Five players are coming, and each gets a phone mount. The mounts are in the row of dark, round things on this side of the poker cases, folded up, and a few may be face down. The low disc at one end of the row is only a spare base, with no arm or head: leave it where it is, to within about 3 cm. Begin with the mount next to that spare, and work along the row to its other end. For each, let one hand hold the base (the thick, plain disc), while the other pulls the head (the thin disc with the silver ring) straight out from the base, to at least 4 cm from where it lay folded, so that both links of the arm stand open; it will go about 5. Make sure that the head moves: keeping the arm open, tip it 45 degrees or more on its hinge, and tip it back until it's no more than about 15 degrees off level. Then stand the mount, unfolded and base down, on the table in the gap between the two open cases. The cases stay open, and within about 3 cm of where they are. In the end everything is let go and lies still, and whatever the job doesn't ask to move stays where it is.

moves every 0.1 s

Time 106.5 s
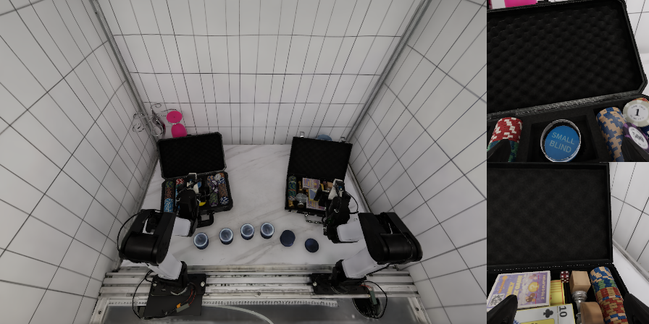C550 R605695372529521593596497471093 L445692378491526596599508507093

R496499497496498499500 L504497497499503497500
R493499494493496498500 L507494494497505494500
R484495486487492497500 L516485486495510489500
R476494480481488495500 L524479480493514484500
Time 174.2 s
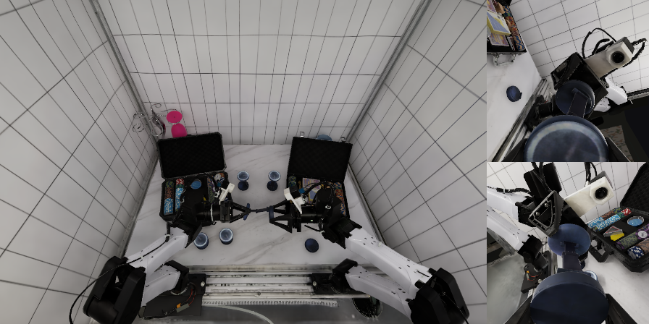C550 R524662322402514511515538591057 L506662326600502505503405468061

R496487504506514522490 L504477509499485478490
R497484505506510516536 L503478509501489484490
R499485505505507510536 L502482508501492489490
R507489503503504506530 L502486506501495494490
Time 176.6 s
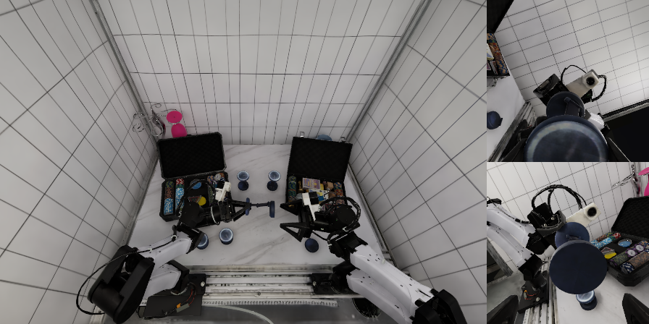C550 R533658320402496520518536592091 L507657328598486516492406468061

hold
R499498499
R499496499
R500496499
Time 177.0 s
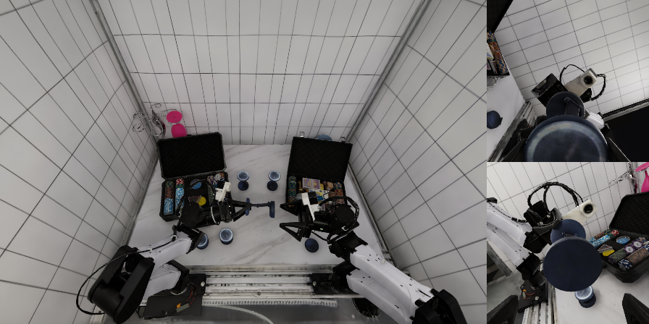C550 R533659321402498521519537591091 L507657328598486516492406468061

R500496500
R500496499
R499496499
R499496499
R500496499
R502496502502501501500 L501500502501500504490
R505496504501502500500 L502501505502501508490
R511495510501504500500 L504503512503501516490
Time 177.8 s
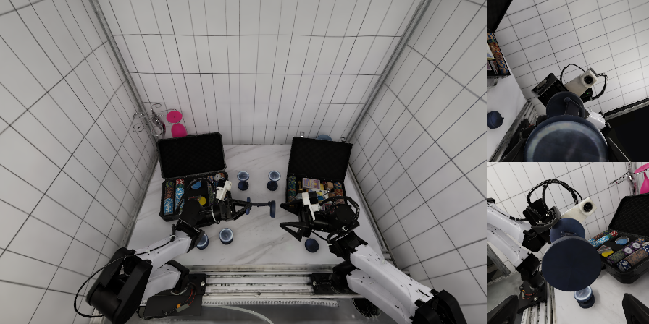C550 R533659322403497523520536591091 L508655329598488515494406465061

R516495515501506499500 L506508518503502523490
R519497518499507498500 L508519526502502528490
R519499517498506497500 L509530530501503531490
R519500516498505497500 L510544533499503533490
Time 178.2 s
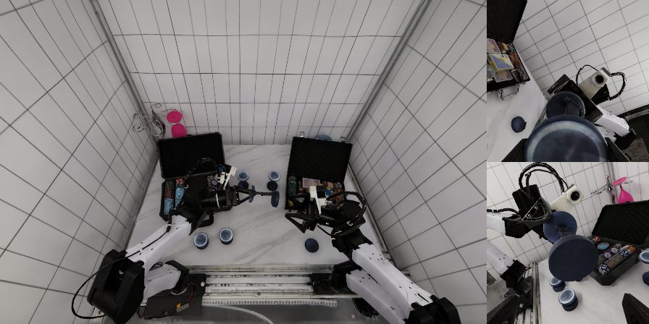C550 R540656329406498533530534589091 L511651339599508515513411456061

R519501515497505497500 L509550533498503535490
R514503511497503498500 L507552531499503534490
R509503507497502498500 L506550529501503533490
R504504502497500498500 L501542516500503525490
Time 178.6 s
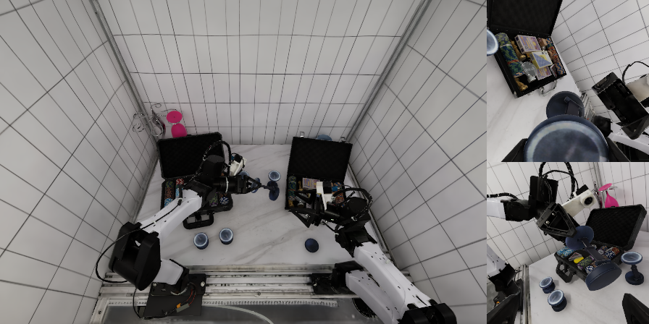C550 R545655333408499538536533587091 L515660353592535515538420453061

R502504500497500499500 L502541514500503525490
R501505499497499499500 L503540516500504526490
R500505499497499500500 L504532514500504521490
R500505500497499500500 L503535517500503523490
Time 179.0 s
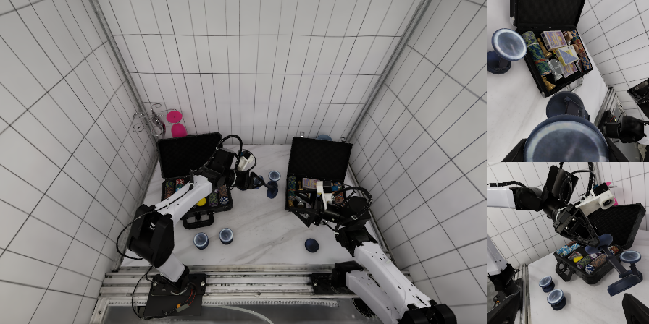C550 R545655333408500538536533587091 L517667360583553515553431450061

R500504499 L502539517500503525490
R500504499 L503532514500503521490
R500504500 L502535516500503523490
R500503500 L500538517499503525490
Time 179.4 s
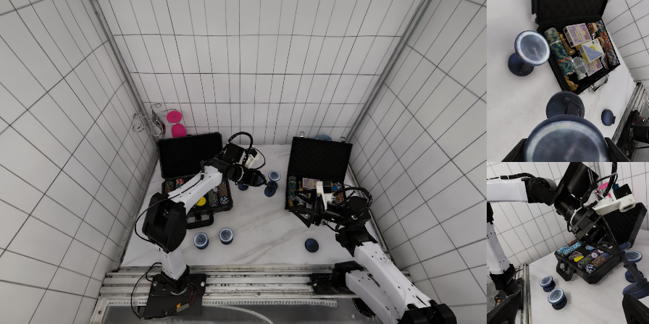C550 R545655333407500538536533587091 L520673367574566516562443447061

R500503500 L500531514499503521490
R500503500 L499535513499503523490
R500502500 L496538509499503526490
R500502500 L497531507499503522490
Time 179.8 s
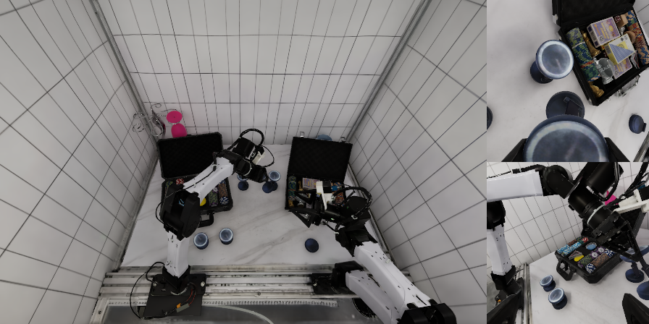C550 R545655333407500538535534587091 L523679377559579519572461442061

R500502500 L496533504499503524490
R500502500 L492534500498502527490
R501502500 L492528500498502522490
R500502500 L490530495497502522490
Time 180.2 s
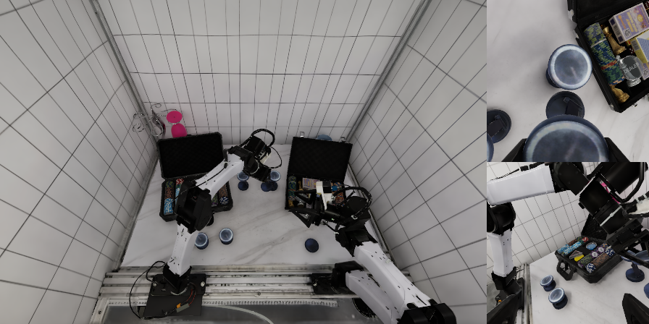C550 R545656333407500538535534587091 L525684380544587521576477439061

L486531490496501522490
L487529492497501521490
L489528491497501519490
L489527490497501518490
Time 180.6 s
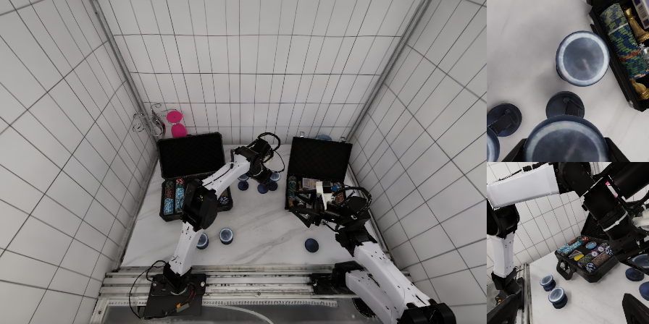C550 R545656333407500538536534587091 L524689381531592523578489438061

L489525491497501517490
L489524491497501517490
L489523491497501516490
L489521491496501514490
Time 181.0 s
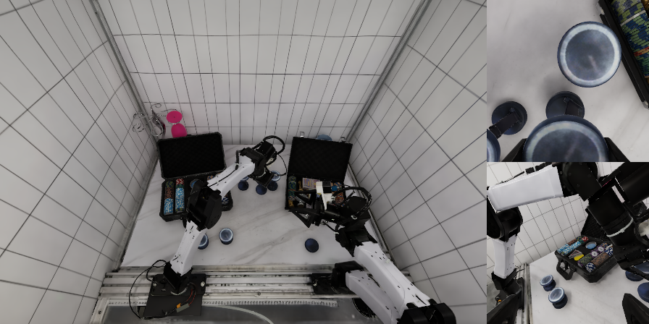C550 R545656333407500538536534587091 L524692381522594525578498438061

L488518490496501511490
L489515491496500509490
L489514490495500508490
L490514490495500507490
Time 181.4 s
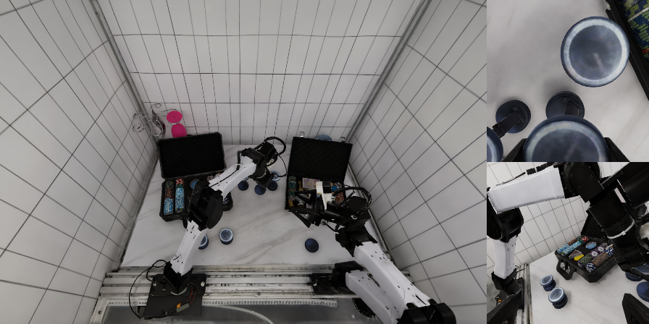C550 R545656333407500538536534587091 L523692381519595525578501438061

L491514489495501507490
L493513490495501506490
L495512492496501505490
L496509495497500503490
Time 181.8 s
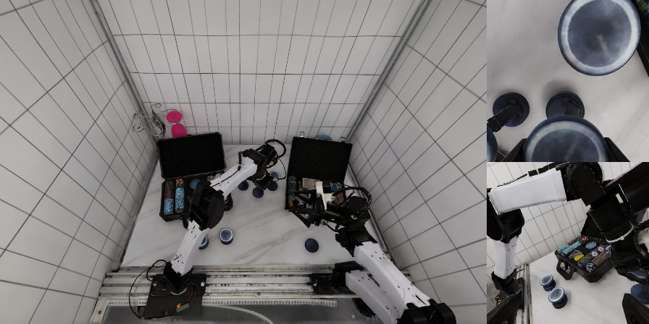C550 R545656333407500538536534587091 L522695379515596522578502437061

L498504498
hold
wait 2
R499500498500499500500 L499503500
R497500496500498500500 L499506500
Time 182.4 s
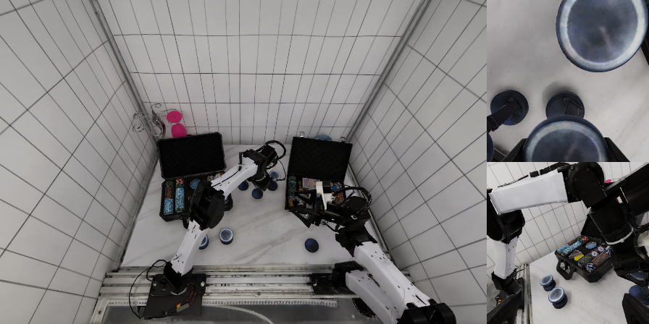C550 R545656333407500538536535587091 L521697378513597520578503437061

R493500492500496500500 L500508501
R489500488500494500500 L501505503
R486500485500492500500 L503501504502500498490
R486501485500492499500 L503500504502500498490
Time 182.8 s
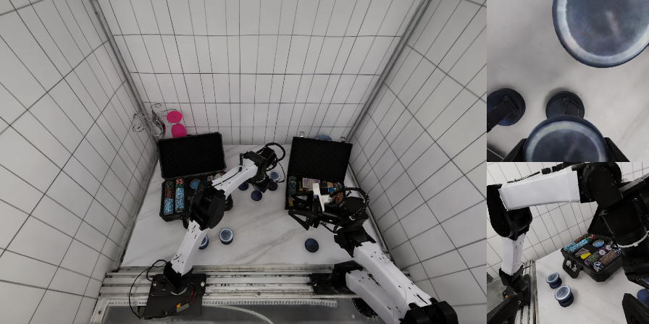C550 R542656330405500532530535589091 L521699377512597519577503437061

R486501485499492499500 L502499504502500498519
R486500484499492500500 L502499503502500498518
R486499485501492500500 L501490502502500498517
R486498485501493500500 L500479500
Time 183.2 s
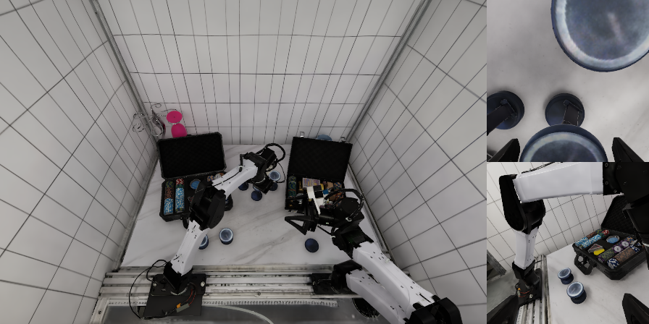C550 R537657325403501523522536591091 L521700378513597520577503437078

R489498488501494500500 L496469496
R492498491501495500500 L493463492
R496498497 L484471479501501499514
R498497499 L477477469501501498514
